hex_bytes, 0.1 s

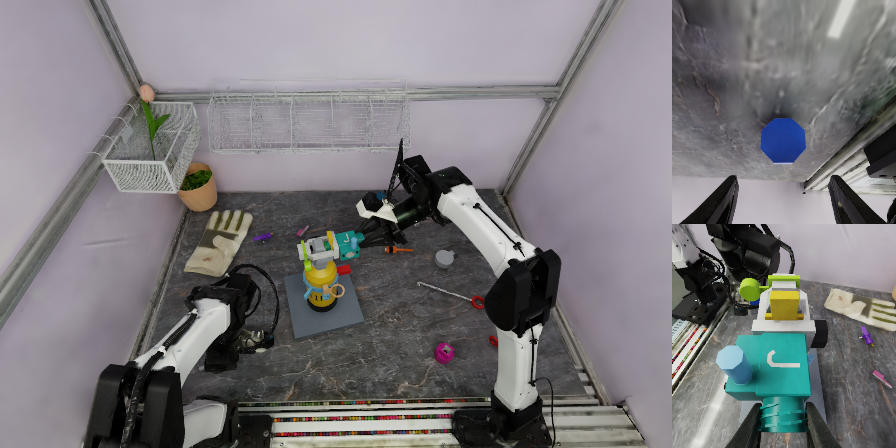R 61 613 460, -83 51 -21, -25 -2 97, 33. L -277 809 258, -37 93 -8, 20 -1 -98, 64. Camera 878, 0 77 63, 100 0 0

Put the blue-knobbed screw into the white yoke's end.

800800800800800800FFF80D8048577EF7F47FE4E8
